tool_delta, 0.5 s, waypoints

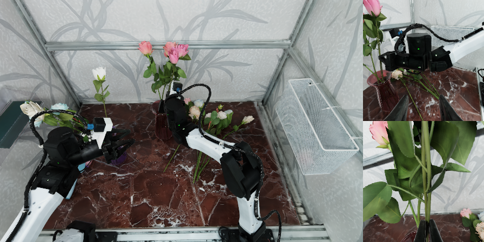R -60 592 632, -20 5 98, 94 29 18, 6. L -176 530 363, 87 10 48, 49 -1 -87, 41. Camera 882, 0 78 63, 100 0 0

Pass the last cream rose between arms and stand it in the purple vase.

R483506504500499502526 L500500500500500500501
